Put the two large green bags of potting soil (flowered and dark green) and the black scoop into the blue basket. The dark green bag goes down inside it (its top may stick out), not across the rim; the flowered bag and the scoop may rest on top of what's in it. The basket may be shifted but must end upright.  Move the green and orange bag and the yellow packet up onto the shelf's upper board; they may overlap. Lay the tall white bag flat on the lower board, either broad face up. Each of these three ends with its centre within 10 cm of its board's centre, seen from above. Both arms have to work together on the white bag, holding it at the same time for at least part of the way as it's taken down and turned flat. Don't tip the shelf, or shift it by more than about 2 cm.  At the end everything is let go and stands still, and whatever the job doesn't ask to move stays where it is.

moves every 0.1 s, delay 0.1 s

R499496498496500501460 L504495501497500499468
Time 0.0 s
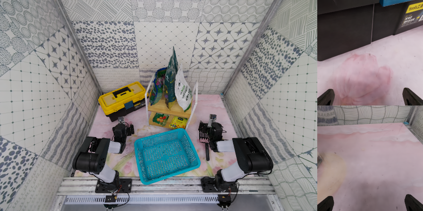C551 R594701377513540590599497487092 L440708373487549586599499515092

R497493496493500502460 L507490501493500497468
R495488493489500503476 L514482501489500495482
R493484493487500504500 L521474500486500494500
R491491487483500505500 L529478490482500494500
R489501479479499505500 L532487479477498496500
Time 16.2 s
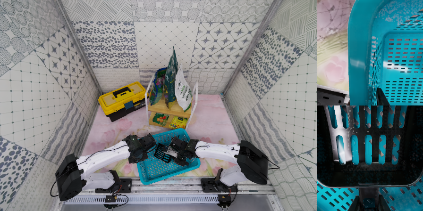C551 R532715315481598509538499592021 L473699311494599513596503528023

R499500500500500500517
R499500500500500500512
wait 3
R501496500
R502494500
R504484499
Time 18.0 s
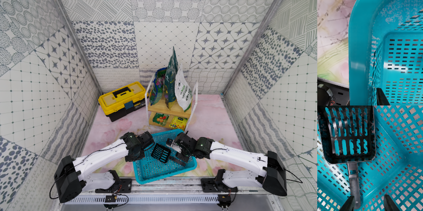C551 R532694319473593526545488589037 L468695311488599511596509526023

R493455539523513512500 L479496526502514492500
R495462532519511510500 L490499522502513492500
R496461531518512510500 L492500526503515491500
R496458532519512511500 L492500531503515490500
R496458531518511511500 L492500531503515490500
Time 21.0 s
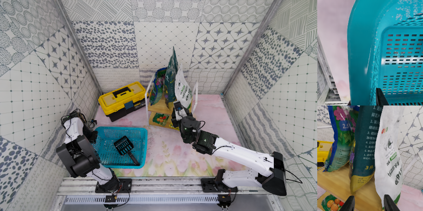C551 R528632358487511598594470516037 L399697332501600495600499499021

R514463507511511510500 L486493529521498505500
R513467506509510509500 L487492529522499506500
R513469505508509509500 L487491529521499507500
R512473504507508508500 L487491529521500506500
R512478503506507507500 L488492526520500506500
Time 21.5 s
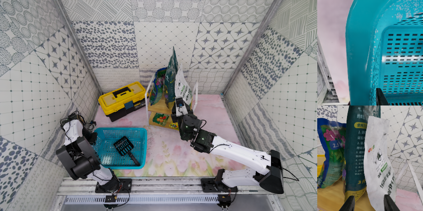C551 R529625360494502600597475507037 L399698331501600497600499500021

R511482502504506506500 L488493524519500506500
R510484502504505505500 L489493522518500506500
R510485502503504505500 L490492522517501505500
R509485502503504505500 L490492523516501505500
R509487501503504504500 L490492523516501505500
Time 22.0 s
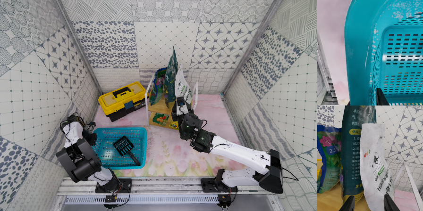C551 R529623360496500600597477504037 L398699330500600500600500502022

R507491501502503503500 L490491523516502505500
R504496501 L490491524516502505500
R502498500 L490491524515502505500
L490491524514502504500
L490493523513501504500
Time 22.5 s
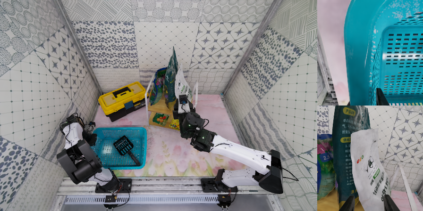C551 R531620361499498600598480500037 L399698330500600503600500501022

L490494522512500504500
L490495521511500504500
L490496519509499504500
L490497518508498504500
L490497516507498504500
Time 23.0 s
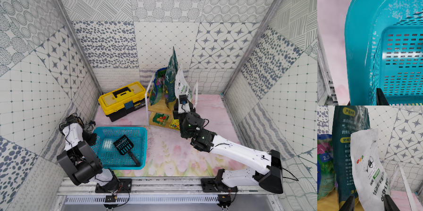C551 R531620361500498600598481500037 L399698331500600507600500499022

L490497513506498504500
L491497511505498504500
L493498509504498503500
L495498506503498502500
L497498503
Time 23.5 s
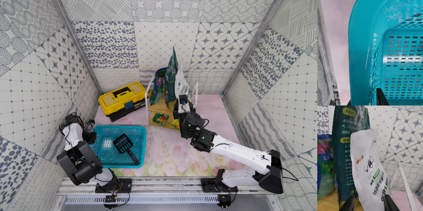C551 R531620361500498600598481500037 L397697334498599512600502499022

L498499501
hold
hold
hold
hold
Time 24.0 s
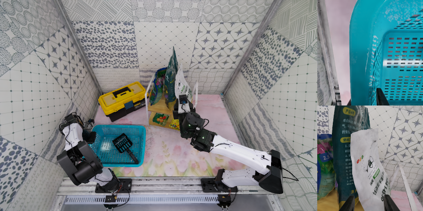C551 R531620361499498600598480500037 L396697335496599514600504500022

hold
L501500499
L502500498
L502500498
R497501506501503500500 L502500498499501499538
R494502512501506500500 L502500498499501499538
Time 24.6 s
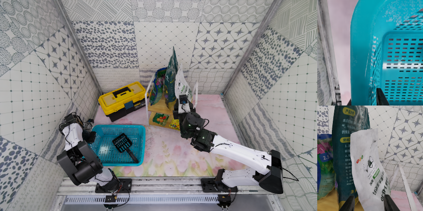C551 R532620361500498600598480500037 L395697336496599515600504501030

R488503522502510501500 L504500496498501499522
R484507529502513500500 L505501495497501498500
R487508531502514500500 L505501495497501498500
R492506528502513501500 L504501496497501498500
R498502518502509502500 L504501496497501498500
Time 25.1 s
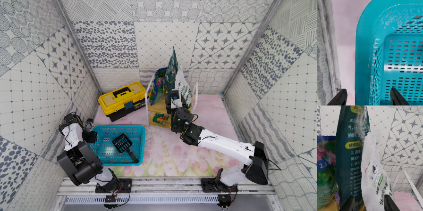C551 R526621369510496599597479489037 L395697336495599516600505502059

R502499515502506502500 L503502497
R503501514501504501500 L503502498
R501503515501503501500 L502503499
R498507515 L501502500
R498509514 L500502500
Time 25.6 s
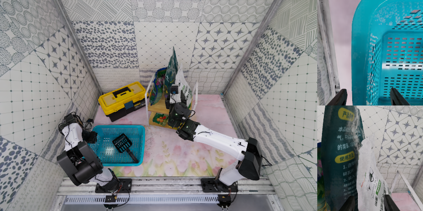C551 R527618374517494598597482482037 L396696335496599514600504502059

R498508514 L499502500
R498507513 L500502500
R498507514
R498508514
R498508513
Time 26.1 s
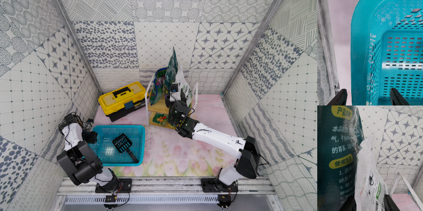C551 R528618377518494598597482481037 L396697335496599513600504502059

R497509510
R497509508
R497510507
R497510507
R497510506
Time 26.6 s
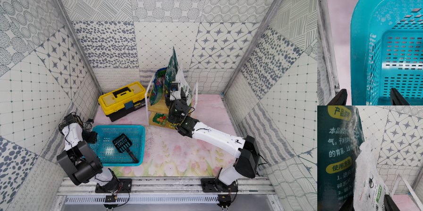C551 R528618378518493598597482481037 L396697335496599513600504501059

R497509505
R497507504
R498506503
R498505502
R499504501
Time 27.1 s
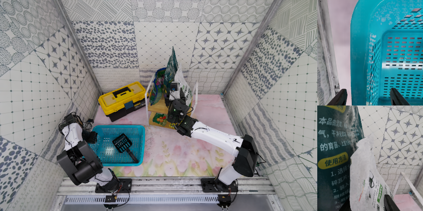C551 R527619380518494598597483481037 L396697335496599513600504501059

hold
hold
hold
R500500499500500499463 L500492500
R500500499500500499463 L500484500
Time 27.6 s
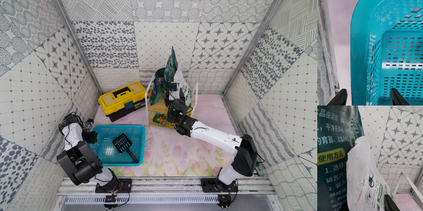C551 R527620380518494598597482481028 L396697335496599513600504501059

R502499498500500500482 L502472501501500501500
R503498498500500501483 L504464500
R505493498501500504483 L512459501504500501500
R507489497501500506490 L519456503506501502500
R507488497502500506490 L520463502507500502500
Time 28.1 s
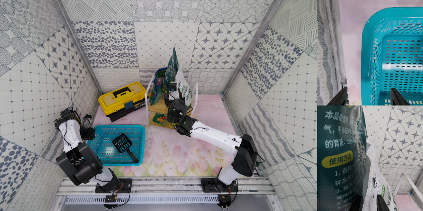C551 R527620380517494598596481482019 L395686338494598516600506500059

R512483495503499510490 L524464506509500502500
R516479494504498514490 L527467509511499502500
R518476493505498516490 L527469512512500501500
R520476492506497518490 L529467514514500501500
R520476491507497518490 L530467516515500501500
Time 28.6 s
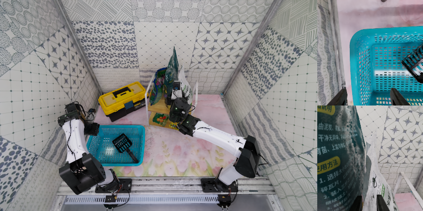C551 R530619380518495598597487482018 L404675341491596527599511497059

R521476490507496520490 L534467519516501500500
R516478491507496517490 L524473515513499500500
R518479491508495519490 L522473516514499500500
R520479490509495521490 L525472518515499500500
R522479489509494523490 L530469519516501500500
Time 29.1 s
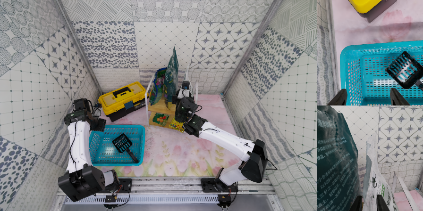C551 R536616378517494598598500483018 L416667347492592539599512494059

R522480490509494524490 L531465520518501500500
R520482491509493524490 L529463520520500500500
R518484491509493523490 L531463520520500500500
R511486493508493519490 L521469516517498499500
R511488492508492519490 L520468516517498499500
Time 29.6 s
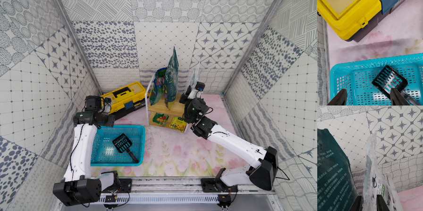C551 R545613376518492598597519484018 L429659353495585552598513489059

R513489492509491521490 L522465517518498498500
R515489492510491522490 L526463517519499498500
R513491493509491521490 L530458517521500497500
R513493494508493520490 L528457517522499497500
R513494494508494519490 L530455517522499496500
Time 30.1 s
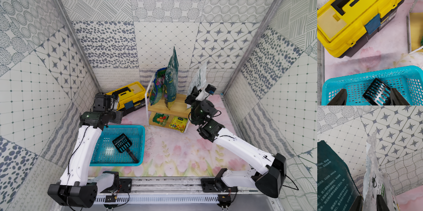C551 R552613375515490598593536489018 L440652358499577563598514486059

R509494494507495515490 L519462514518498497500
R507496495506497513490 L519461513519498496500
R505498496505497511490 L522459513519498495500
R505499496505497510490 L526458513520499495500
R504500496504497508490 L530454512521500494500
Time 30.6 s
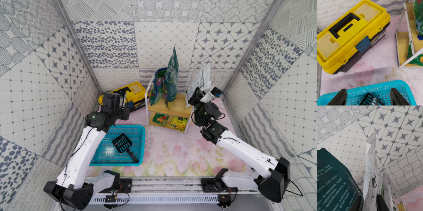C551 R555614374513487598587549494018 L454643362503565576597515483059

R503501497503498506490 L529454513521499493500
R503502497503498505490 L531453513522499493500
R502501498502498504490 L520462511518497493500
R501501498502498503490 L520463511517497493500
L523461510517498492500
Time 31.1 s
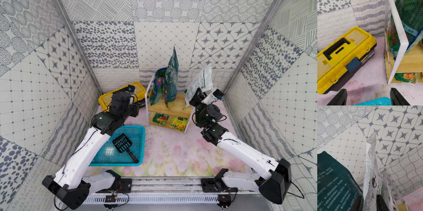C551 R556614373513486598585553497018 L466632365509551586597515480059

L529459509518499492500
L532457507519499491500
L532455506519499491500
L533453505520499490500
L521460505516498491500
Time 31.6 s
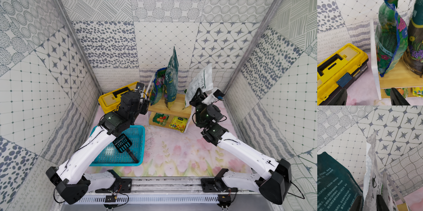C551 R557614373513485598584554497018 L480624366515537591596514478059

L521460504516497490500
L523458502516497490500
L529457500517499490500
L531456501517499490500
L530455502518498489500
